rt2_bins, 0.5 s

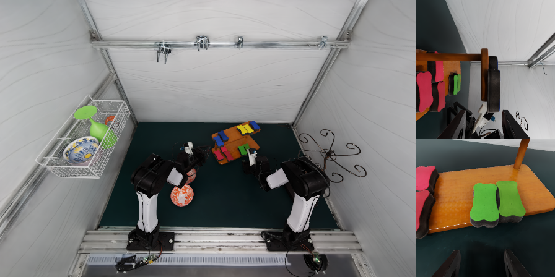R 413 -181 28, 84 23 -49, 26 -97 -1, 48. L 415 53 141, 71 -70 -1, -1 -2 100, 40. Camera -150 53 875, 66 0 -75, 0 -100 0

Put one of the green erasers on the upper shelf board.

0 138 126 128 130 127 117 115 128 128 128 128 128 128 141
